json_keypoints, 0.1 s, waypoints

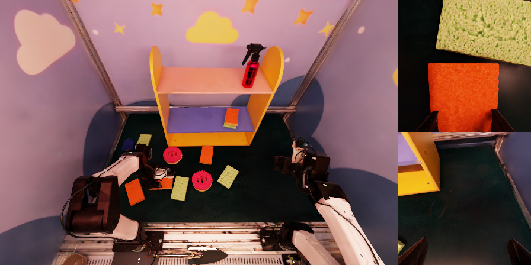R 288 -347 176, 78 -12 -62, -15 -99 0, 96. L 247 248 33, 1 -37 -93, -100 -3 0, 55. Camera -54 62 799, 63 -1 -78, -1 -100 1
{"right": {"points": [194.8, -332.8, 250.5, 296.8, -289.2, 176.4, 279.4, -404.1, 176.1]}, "left": {"points": [245.6, 292.3, 144.3, 209.3, 246.6, 33.0, 284.3, 249.1, 32.7]}}

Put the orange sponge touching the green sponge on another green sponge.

{"right": {"points": [194.2, -333.3, 250.2, 296.6, -289.7, 176.6, 279.4, -405.0, 176.7]}, "left": {"points": [243.7, 288.3, 175.5, 230.6, 242.6, 63.9, 265.7, 245.3, 64.2]}}
